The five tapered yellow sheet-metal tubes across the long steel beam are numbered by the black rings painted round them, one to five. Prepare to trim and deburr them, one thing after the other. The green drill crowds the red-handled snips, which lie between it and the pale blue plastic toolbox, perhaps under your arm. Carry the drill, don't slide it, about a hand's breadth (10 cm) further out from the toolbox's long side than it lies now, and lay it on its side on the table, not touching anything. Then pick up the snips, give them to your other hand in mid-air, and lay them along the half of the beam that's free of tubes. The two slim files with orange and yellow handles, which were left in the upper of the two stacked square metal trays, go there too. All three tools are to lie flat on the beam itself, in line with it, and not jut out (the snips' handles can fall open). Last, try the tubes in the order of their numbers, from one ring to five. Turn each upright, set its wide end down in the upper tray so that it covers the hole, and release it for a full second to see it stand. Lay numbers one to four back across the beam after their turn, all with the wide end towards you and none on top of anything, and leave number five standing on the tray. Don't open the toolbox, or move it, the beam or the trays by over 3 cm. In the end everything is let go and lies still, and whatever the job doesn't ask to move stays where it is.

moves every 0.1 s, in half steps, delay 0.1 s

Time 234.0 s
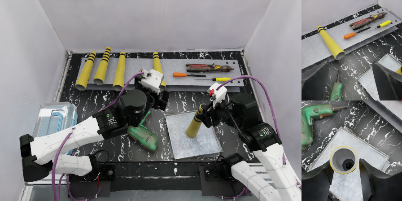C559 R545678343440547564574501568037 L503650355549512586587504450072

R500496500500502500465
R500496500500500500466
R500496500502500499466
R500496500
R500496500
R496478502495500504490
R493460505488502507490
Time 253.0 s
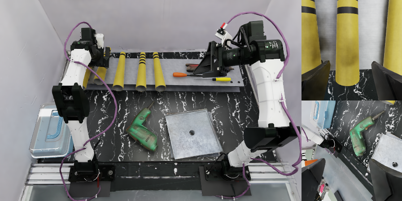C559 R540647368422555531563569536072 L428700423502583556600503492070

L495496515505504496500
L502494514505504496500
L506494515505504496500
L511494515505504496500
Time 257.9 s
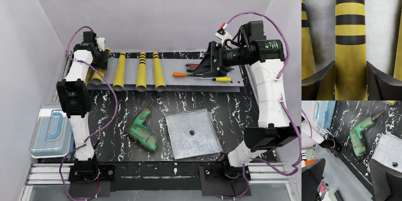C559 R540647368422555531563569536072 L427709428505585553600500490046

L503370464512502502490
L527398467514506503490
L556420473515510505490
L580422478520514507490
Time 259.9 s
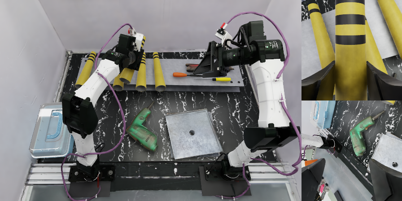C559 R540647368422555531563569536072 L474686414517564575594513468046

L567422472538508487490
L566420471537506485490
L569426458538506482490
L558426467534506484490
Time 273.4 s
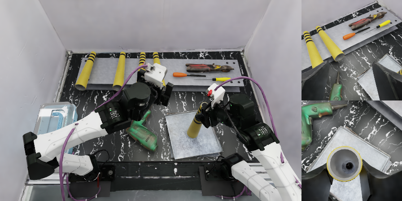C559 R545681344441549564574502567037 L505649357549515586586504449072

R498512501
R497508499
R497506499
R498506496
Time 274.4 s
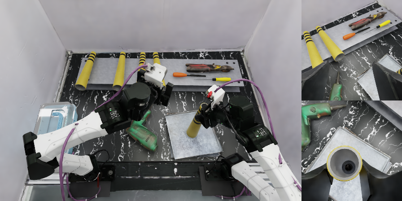C559 R544683344441547565574501567037 L505649357549515586586504449072

R501506497
R501504497497498499491
R501502497499498498490
R502502499499500498492
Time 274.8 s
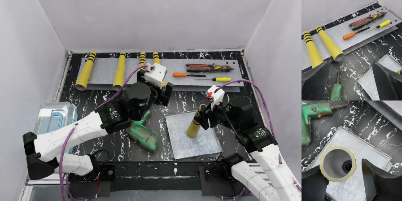C559 R544683344440547565574501568044 L505649357549515586586504450072

hold
hold
hold
R502502499499502498538
R502502499497502499538
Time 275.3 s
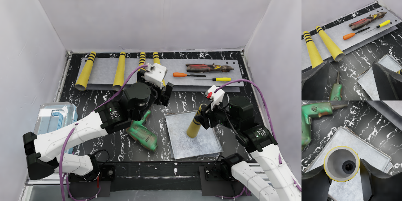C559 R544683344440547564573501568044 L505649357549515586586504450072

R502502499497502499529
hold
hold
R502496499
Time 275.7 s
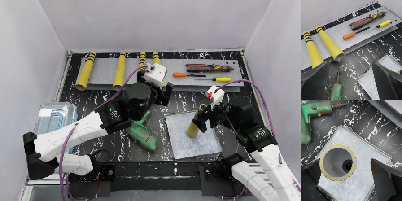C559 R544684344440548564574501568078 L505649357549515586586504449072

R500496500
R500494500
R498494501
R498494501
R498494501
R498492501
R498494501
R498494501
R498494501
R498494501
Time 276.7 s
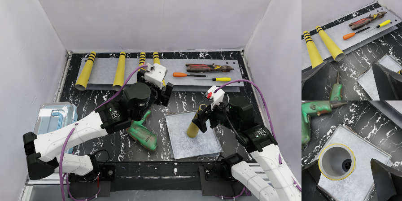C559 R545684344440548565574501567078 L505649357549515586586504449072

hold
hold
hold
hold
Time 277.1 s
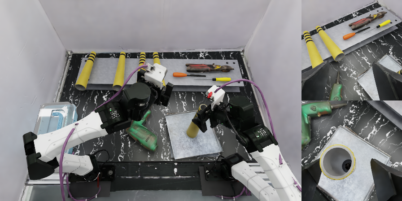C559 R545683344440547565574501567078 L505649357549515586586504449072

R501484497
R501468497
R503440497
R505426496
R507418501
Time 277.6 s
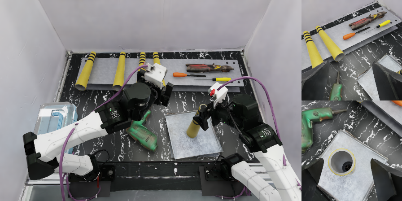C559 R545675344440544566574500567078 L505649357549515586586504449072

R506416504492500497500
R504416514491498495500
R502420521490498496500
R501442517490496496500
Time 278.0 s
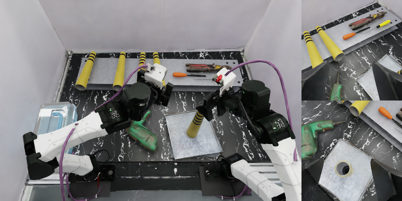C559 R545657346440543568575500566078 L505649357549515586586504449072

R501464513491496495500
R502496499491494493500
R503508492493494494500
R503510492496494495500
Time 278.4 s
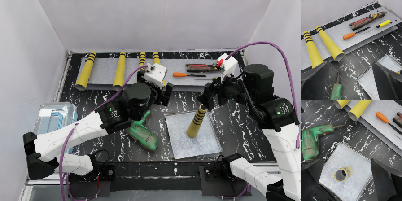C559 R544650350441546566575501566078 L505649357549515586586504449072

R502512495497496497500
R503510497
R502508499
R502508499
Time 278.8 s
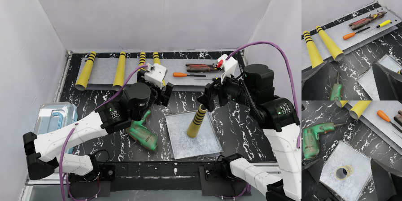C559 R544650349441547565575502567078 L505649357549516586586504449072

R502506499
R499506498
R500506500
R500504500
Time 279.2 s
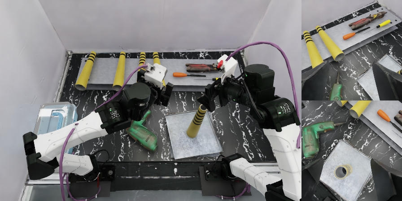C559 R545651349440547565574501567078 L505649357549516586586504449072

R500504500
R500504500
R500504500
R500504500
R500504500
R500504500
R500504500
R500504500
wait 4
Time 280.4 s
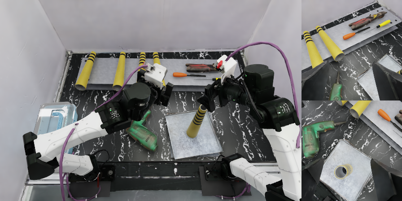C559 R544651349440548564574501568078 L505649357549516586586504449072

hold
hold
hold
hold
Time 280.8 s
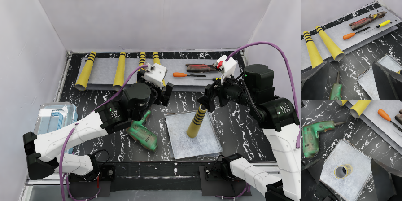C559 R544651349440548564574501568078 L505649357549516586586504449072

hold
hold
hold
hold
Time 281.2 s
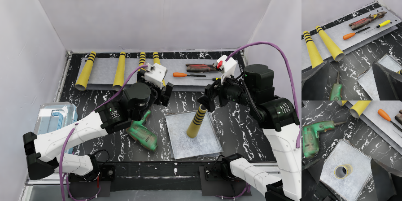C559 R544651349440548564574501568078 L505649357549516586586504449072

done
